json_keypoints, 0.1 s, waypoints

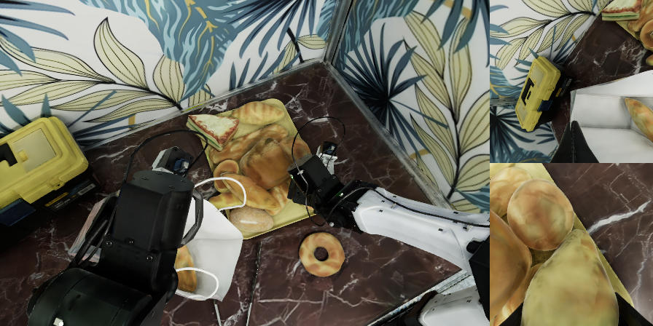R 367 -268 56, 51 -24 -83, -59 -79 -14, 69. L 372 88 337, 76 8 -65, -48 -60 -64, 2. Camera 159 1 774, 41 -19 -89, -43 -90 -1
{"right": {"points": [305.6, -239.1, 155.2, 392.8, -232.4, 61.8, 340.4, -302.8, 49.8]}, "left": {"points": [281.3, 78.2, 415.5, 366.7, 81.2, 330.4, 377.3, 94.5, 344.5]}}

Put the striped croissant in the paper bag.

{"right": {"points": [295.8, -241.7, 171.7, 383.2, -235.4, 78.8, 331.9, -304.7, 66.6]}, "left": {"points": [281.3, 77.4, 415.6, 367.1, 81.6, 331.2, 376.7, 93.7, 343.9]}}
